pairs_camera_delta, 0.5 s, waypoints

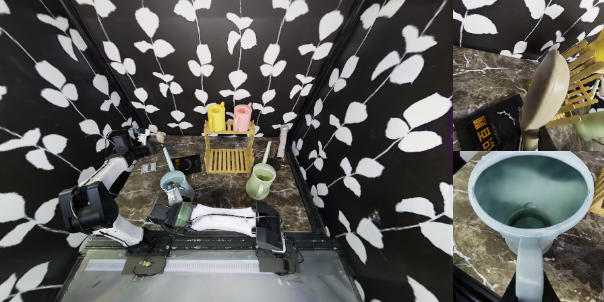R -218 230 619, -33 -4 94, 89 -33 30, 18. L -365 -31 766, 63 -31 71, 72 -12 -69, 15. Camera 799, 1 -64 -77

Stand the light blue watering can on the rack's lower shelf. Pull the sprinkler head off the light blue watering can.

R: position x=+1 y=+5 z=-4 rotation rx=+0.0 ry=-0.2 rz=-1.4 grip=-18 | L: position x=-26 y=-39 z=-5 rotation rx=+7.7 ry=-6.9 rz=-0.1 grip=-15
